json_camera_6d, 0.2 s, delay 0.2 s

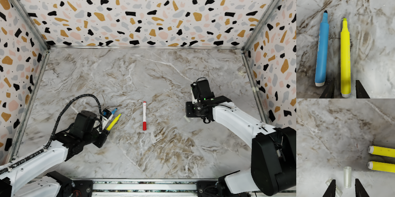R 204 53 847, -4 11 99, 100 -2 4, 29. L -191 144 823, 30 0 95, 83 49 -26, 30. Camera 819, 0 -47 -88
{"right": {"position": [0.204, 0.053, 0.847], "rotation": [-0.021, -0.994, 0.107, 0.999, -0.017, 0.039], "gripper": 0.029}, "left": {"position": [-0.191, 0.144, 0.823], "rotation": [0.468, -0.871, -0.146, 0.831, 0.490, -0.262], "gripper": 0.030}}

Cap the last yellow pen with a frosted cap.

{"right": {"position": [0.207, 0.070, 0.866], "rotation": [-0.035, -0.990, 0.139, 0.999, -0.030, 0.037], "gripper": 0.029}, "left": {"position": [-0.187, 0.142, 0.834], "rotation": [0.457, -0.871, -0.180, 0.831, 0.491, -0.262], "gripper": 0.032}}
